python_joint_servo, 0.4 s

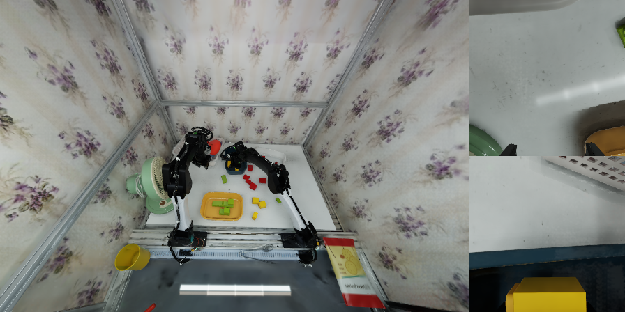R joints 33 151 135 -44 -17 -56, 486 86 46, 26 52 -81, 95 0 30, 42. L joints -8 116 111 -86 1 10, 374 256 155, -1 -1 -100, -28 -96 1, 43. Camera -148 66 854, 66 -1 -75, 1 -100 2
right.servo_j([0.574, 2.635, 2.361, -0.770, -0.292, -0.983])
right.gripper.move(0.042)
left.servo_j([-0.135, 2.021, 1.931, -1.495, 0.019, 0.172])
left.gripper.move(0.043)

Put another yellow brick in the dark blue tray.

right.servo_j([0.566, 2.598, 2.384, -0.781, -0.292, -0.987])
right.gripper.move(0.054)
